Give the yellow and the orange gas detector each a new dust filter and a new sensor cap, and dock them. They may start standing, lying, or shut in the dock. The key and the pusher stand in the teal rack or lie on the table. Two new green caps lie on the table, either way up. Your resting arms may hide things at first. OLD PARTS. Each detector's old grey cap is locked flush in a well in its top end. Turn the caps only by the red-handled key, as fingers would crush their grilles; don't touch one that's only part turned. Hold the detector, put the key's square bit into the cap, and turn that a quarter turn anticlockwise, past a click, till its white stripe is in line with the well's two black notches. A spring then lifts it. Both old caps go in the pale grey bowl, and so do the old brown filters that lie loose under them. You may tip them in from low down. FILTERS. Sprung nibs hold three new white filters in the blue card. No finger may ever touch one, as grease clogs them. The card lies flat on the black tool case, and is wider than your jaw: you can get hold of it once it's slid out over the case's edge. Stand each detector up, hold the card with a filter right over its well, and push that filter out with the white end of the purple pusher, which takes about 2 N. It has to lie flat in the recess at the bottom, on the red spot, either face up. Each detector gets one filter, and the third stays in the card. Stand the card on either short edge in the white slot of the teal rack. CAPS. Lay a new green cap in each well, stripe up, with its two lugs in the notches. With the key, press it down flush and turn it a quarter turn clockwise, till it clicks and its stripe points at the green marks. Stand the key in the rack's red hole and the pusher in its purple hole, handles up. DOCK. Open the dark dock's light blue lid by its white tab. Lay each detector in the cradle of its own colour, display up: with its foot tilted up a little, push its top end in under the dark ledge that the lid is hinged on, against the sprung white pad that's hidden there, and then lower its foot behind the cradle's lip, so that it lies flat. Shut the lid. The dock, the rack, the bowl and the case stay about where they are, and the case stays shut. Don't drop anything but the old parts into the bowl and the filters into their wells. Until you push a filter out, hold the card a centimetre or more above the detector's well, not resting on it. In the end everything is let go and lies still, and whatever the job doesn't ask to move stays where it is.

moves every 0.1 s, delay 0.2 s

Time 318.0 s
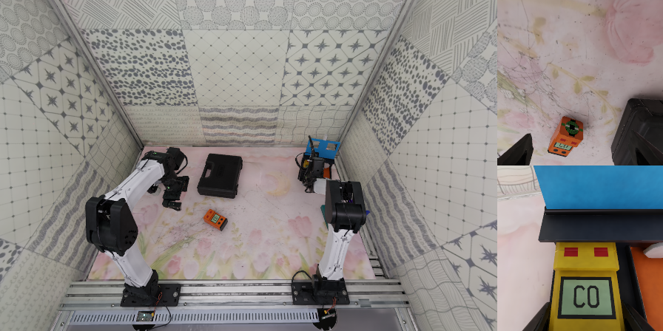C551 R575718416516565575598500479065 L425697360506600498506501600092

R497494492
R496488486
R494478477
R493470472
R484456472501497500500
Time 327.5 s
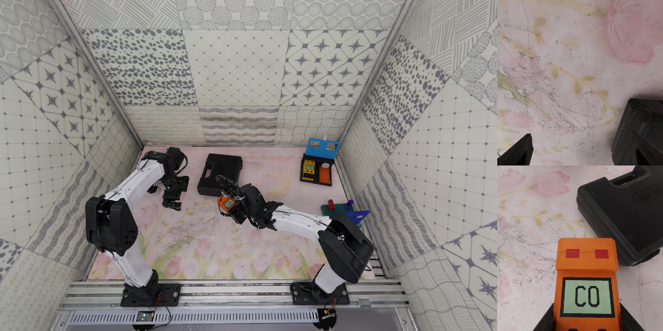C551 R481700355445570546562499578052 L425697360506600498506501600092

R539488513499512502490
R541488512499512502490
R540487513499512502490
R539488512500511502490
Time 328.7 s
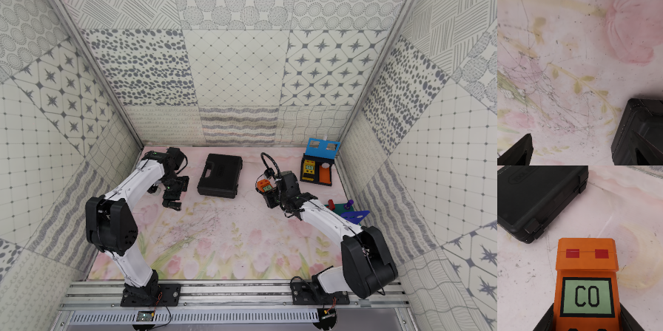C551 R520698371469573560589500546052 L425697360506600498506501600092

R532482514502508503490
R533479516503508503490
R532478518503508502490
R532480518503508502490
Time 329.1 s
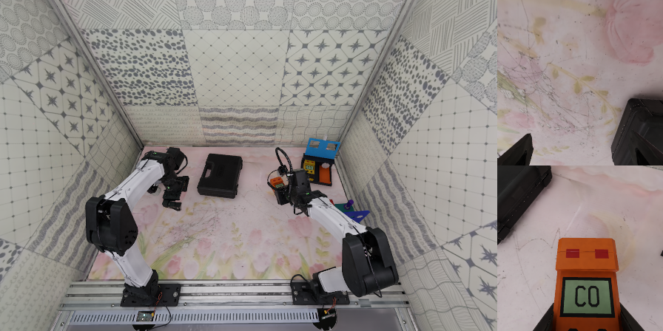C551 R533698375477576561594500534052 L425697360506600498506501600092

R532483517502508502490
R533488517501508502490
R534490516500508502490
R534489517500508501490
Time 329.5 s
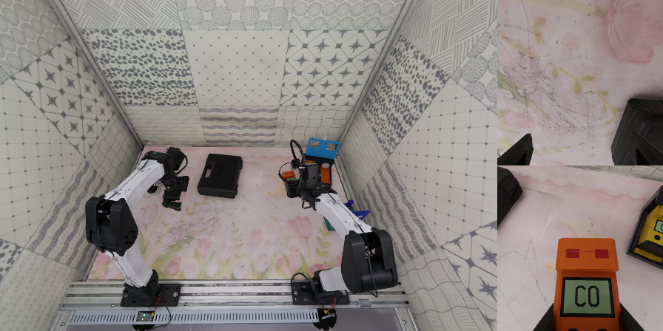C551 R546695380485575565598500522052 L425697360506600498506501600092

R533488517500508501490
R533487518501508501490
R535488517501509501490
R536489516501509501490
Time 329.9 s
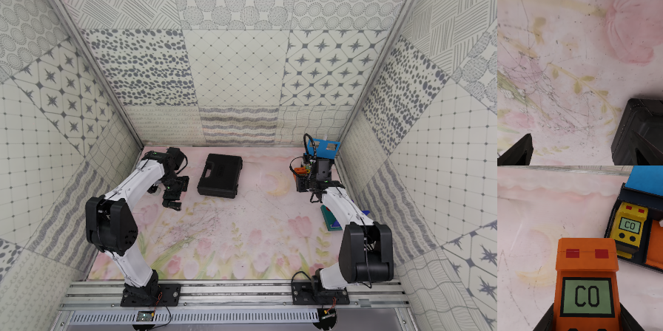C551 R558694385493576565599500510052 L425697360506600498506501600092

R536489517500510501490
R537489517500510501490
R537489517500510500490
R538491516500511500490
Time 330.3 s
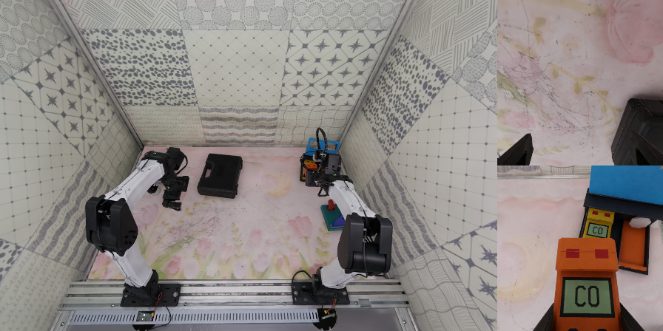C551 R570693390500577564600500499052 L425697360506600498506501600092

R537498515500511500490
R537504515500511501490
R533514513501510501490
R529518513502509500490
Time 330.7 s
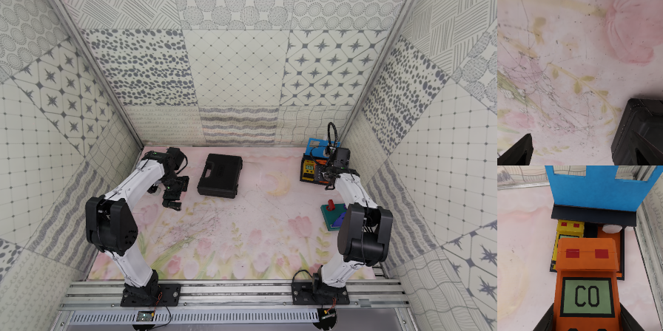C551 R581693395508578563599499489052 L425697360506600498506501600092

R519510512503506500490
R515509513504505500490
R512509513504504500490
R513510514504504500490
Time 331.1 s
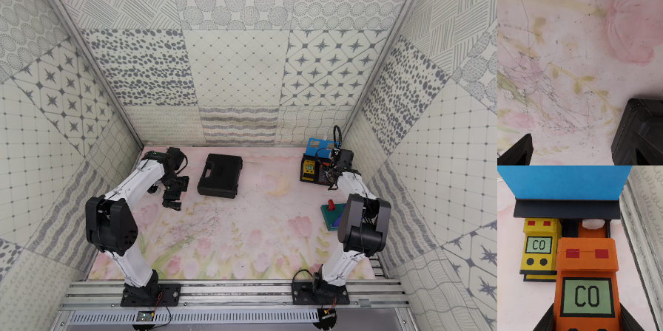C551 R589701397512580559598499481052 L425697360506600498506501600092

R511509512504503500490
R509506511504502500490
R508502511505502500490
R507502510504502500490
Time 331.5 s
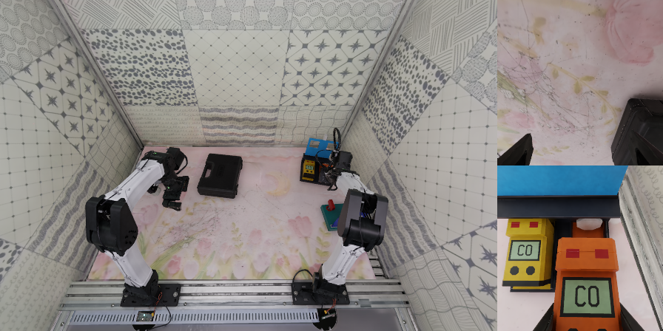C551 R591706400513580559598499479052 L425697360506600498506501600092

R506503509503502500490
R506504509503501500490
R506503509503501500490
R506500510504501500490
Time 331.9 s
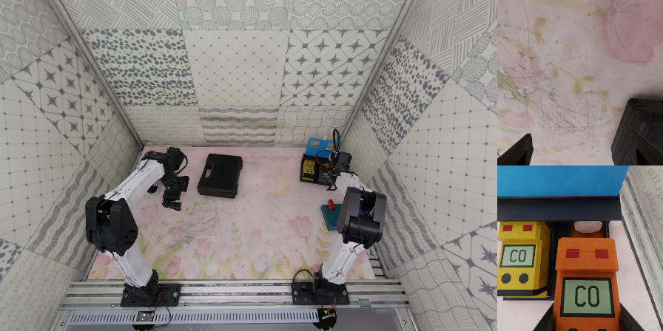C551 R592708402514579560598499478052 L425697360506600498506501600092

R505497508504501500490
R505494507504501500490
R505493506504501500490
R504494506503501500490
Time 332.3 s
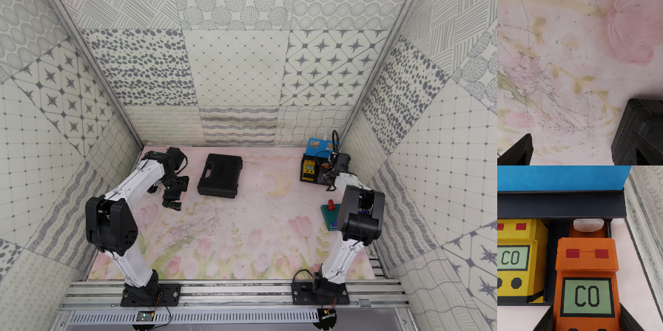C551 R592711403514579559598499478052 L425697360506600498506501600092

R504494506503501500490
R504494505503501500490
R503495505
R502495504
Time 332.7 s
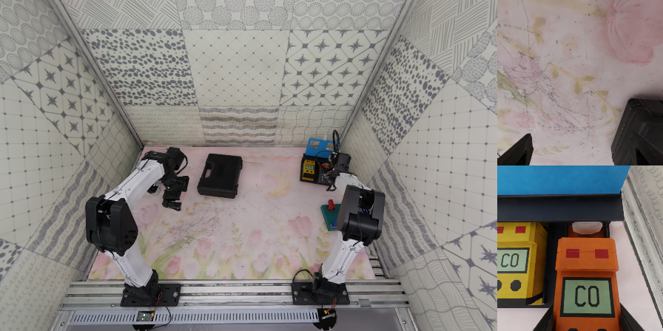C551 R593710403514579560597499478052 L425697360506600498506501600092

R500496503
R499498502
hold
hold
